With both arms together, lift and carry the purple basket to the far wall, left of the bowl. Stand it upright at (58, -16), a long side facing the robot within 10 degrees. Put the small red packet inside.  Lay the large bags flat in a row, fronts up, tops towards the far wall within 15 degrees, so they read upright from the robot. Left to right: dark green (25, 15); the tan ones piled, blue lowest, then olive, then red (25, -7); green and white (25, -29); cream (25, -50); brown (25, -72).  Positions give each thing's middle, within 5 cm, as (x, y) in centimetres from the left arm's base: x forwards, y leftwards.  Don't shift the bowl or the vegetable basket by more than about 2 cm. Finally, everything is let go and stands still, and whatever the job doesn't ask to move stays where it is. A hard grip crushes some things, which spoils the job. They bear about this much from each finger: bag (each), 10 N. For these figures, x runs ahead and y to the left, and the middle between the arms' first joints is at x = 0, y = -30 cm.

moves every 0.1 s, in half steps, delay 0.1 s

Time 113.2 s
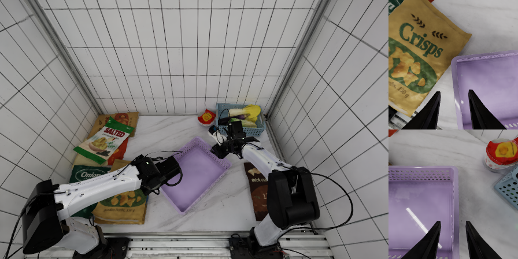C549 R522671369456578545573502569046 L453670322476590535580498560045

L515492462496484509500
L508492462494486508500
L510492463494488508500
L507494464494490508500
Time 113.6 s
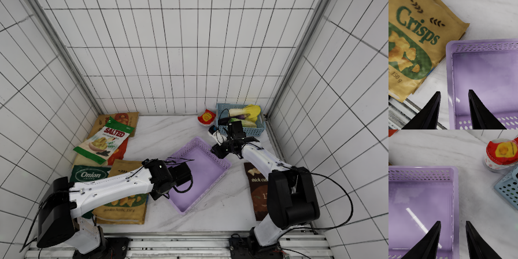C549 R522671369456578545573502569046 L461671318475591533576497565045

L501492469494492508500
L496492473495492511500
L495492475495494511500
L495492475495496511500
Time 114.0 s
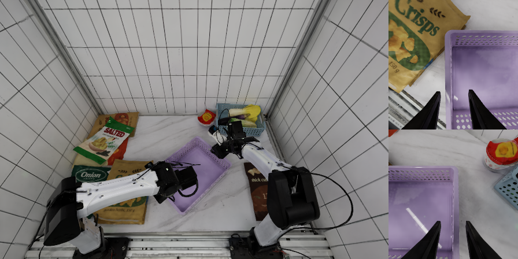C549 R522671369456578545573502569046 L464671316474591532573497568045

L493492474495496511500
L492492476495496511500
L489492481495498511500
L482492483495498511500
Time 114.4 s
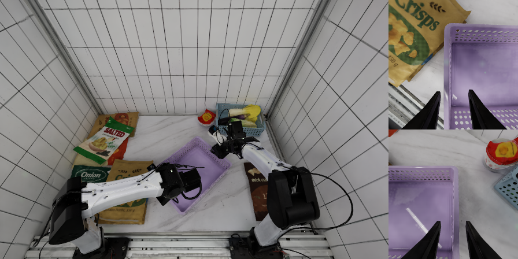C549 R522671369456578545573502569046 L467671314474591531572497569045

L479490484495500511500
L478490486495500511500
L480490487497500512500
L480490487497500512500
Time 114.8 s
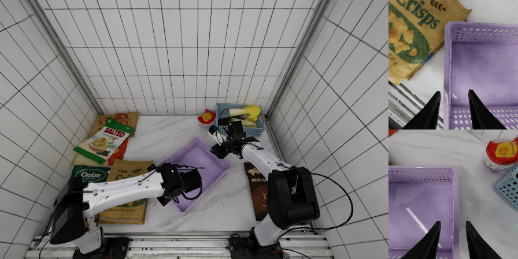C549 R522671369456578545573502569046 L467671314474592530571497570045

L482492488498502511500
L484496492496502509500
L486498496498500506500
L491498499
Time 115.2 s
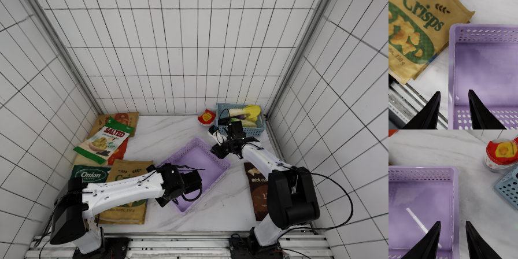C549 R522671369456578545573502569046 L465670312471591529572501570045

hold
hold
hold
hold
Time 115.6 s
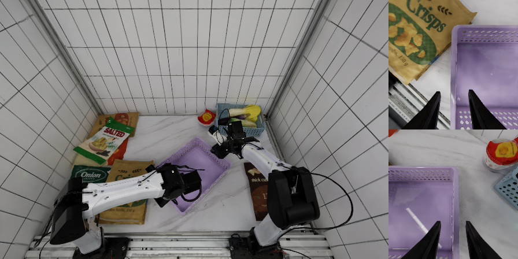C549 R522671369456578545573502569046 L465670312469591529572502570045

R501522503500496500500 L508522498502496501500
R500546507500492500500 L515546496502492501500
R500558507502492501500 L515562496500494500500
R501554510503494502500 L512568496
R501528513508498503500 L507550500
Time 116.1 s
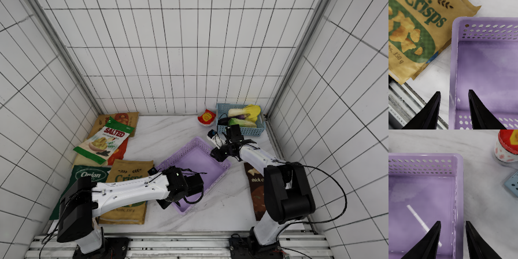C549 R522682367456581539570504571046 L465677311466590527570504571045

R499506519512498503500 L511536502503498495500
R499494519512500503493 L511522502502498494493
R501490517509500504493 L507518500502500497493
R503492514505500503486 L506514499501500498486
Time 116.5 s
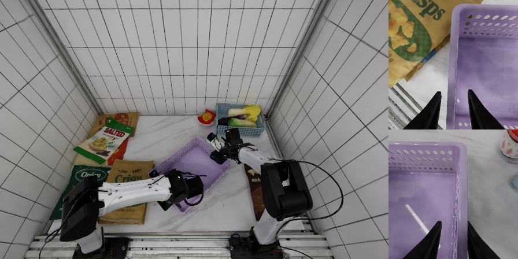C549 R522683367455580541570503572042 L466679311468590528569502572041

R504492512505500503486 L504512498501500498486
R502492511503500502486 L501512498500500500486
R501492510503500502486 L501512498500500500486
R499492509503500502486 L504510501501500498487
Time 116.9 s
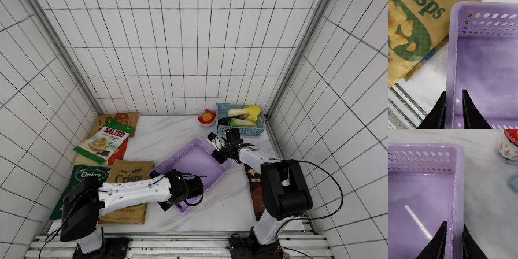C549 R523683368455579542570502571022 L466680311468590528569503572020

R497492505503500502489 L508506503502500497489
R493492503502498501492 L511504505502500494492
R493492500502498501493 L508504506501500496495
R493492500502498501495 L508504506501500496495
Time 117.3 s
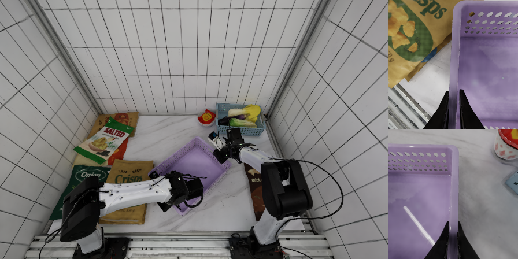C549 R523683369455578543571502570011 L465680310467590528570504572013

R493492500502498501495 L509504504
R493476500 L509488504
R493460500 L508472503
R494430498 L508440503
R493406496 L506410502
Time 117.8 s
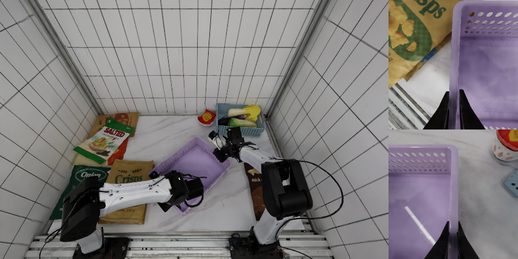C549 R524682370456579543571501570011 L466680311467590528569503572013

R493418493 L504418501
R492440487 L501440498
R489466483 L495462497
R488474485 L495470497
